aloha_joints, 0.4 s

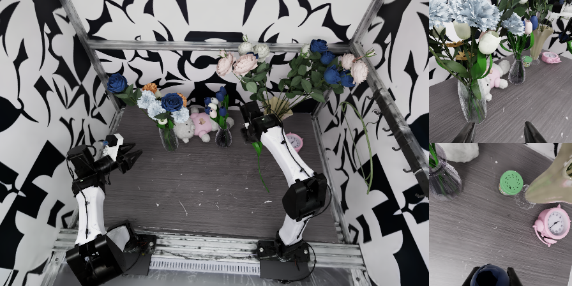R joints 24 101 101 -63 17 -1, 406 -177 235, 51 -10 -85, 27 -92 28, 21. L joints 29 54 41 -12 68 24, 286 280 277, 73 -66 -18, -67 -74 2, 42. Camera -164 -40 997, 56 3 -83, 5 -100 0
[0.503, 0.946, 0.712, -0.209, 1.179, 0.422, 0.45, 0.421, 1.765, 1.766, -1.106, 0.296, -0.019, 0.23]

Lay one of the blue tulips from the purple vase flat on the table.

[0.503, 0.946, 0.712, -0.209, 1.179, 0.422, 0.45, 0.318, 2.136, 1.907, -1.448, 0.069, -0.162, 0.11]
